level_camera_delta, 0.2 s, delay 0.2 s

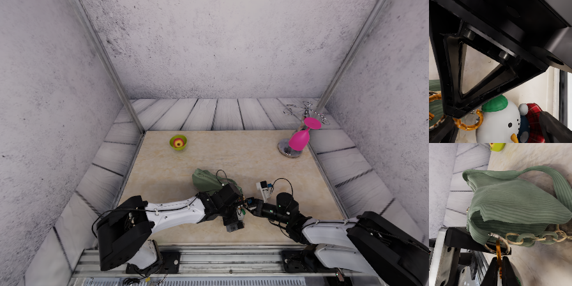R 124 707 263, -85 33 40, 44 87 22, 3. L 101 722 226, 59 80 11, 15 2 -99, 86. Camera 803, -1 75 66, 100 1 0

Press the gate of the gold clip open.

R505494498503498501497 L529486490499508491500
